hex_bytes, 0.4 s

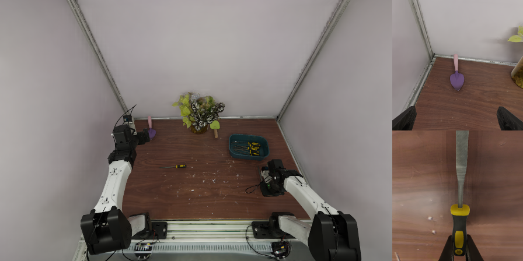R 355 862 291, -1 100 6, 100 1 1, 14. L -318 622 525, -13 44 89, 99 0 15, 93. Camera 897, -1 76 65, 100 2 0

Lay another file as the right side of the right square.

8048017F7800800800FFF800800800800800800000
